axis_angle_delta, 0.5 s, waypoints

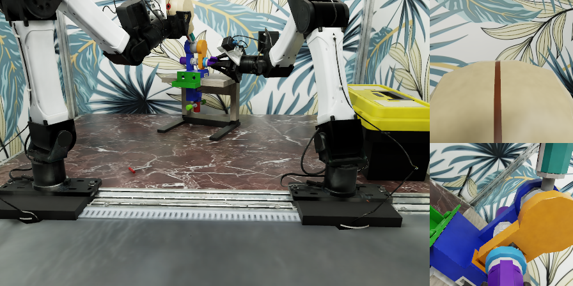R 475 -30 237, 37 93 -1, 62 -24 75, 23. L 406 78 381, 84 -38 38, -41 -91 -2, 72. Camera -658 -73 354, 95 4 -32, 4 -100 0

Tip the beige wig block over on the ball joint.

right position: -0.1 0.0 0.1; rotation: 0.38 0.92 0.00 23.0; gripper: 0.0
left gripper: 6.8
